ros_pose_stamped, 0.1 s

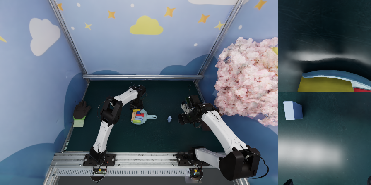R 212 -273 144, 21 2 -98, 14 -99 1, 77. L 365 67 39, 0 -1 -100, 6 -100 1, 60. Camera -135 56 869, 64 -1 -77, 0 -100 1
right_pose: {position: {x: 0.2116, y: -0.2727, z: 0.1440}, orientation: {x: -0.992, y: -0.069, z: -0.103, w: 0.002}}
right_gripper: {position: 0.0772}
left_pose: {position: {x: 0.3652, y: 0.0665, z: 0.0389}, orientation: {x: 1.000, y: 0.028, z: 0.001, w: 0.004}}
left_gripper: {position: 0.0604}

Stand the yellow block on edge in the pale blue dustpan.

right_pose: {position: {x: 0.2115, y: -0.2728, z: 0.1440}, orientation: {x: -0.992, y: -0.069, z: -0.103, w: 0.002}}
right_gripper: {position: 0.0783}
left_pose: {position: {x: 0.3652, y: 0.0664, z: 0.0391}, orientation: {x: 1.000, y: 0.028, z: 0.001, w: 0.004}}
left_gripper: {position: 0.0730}
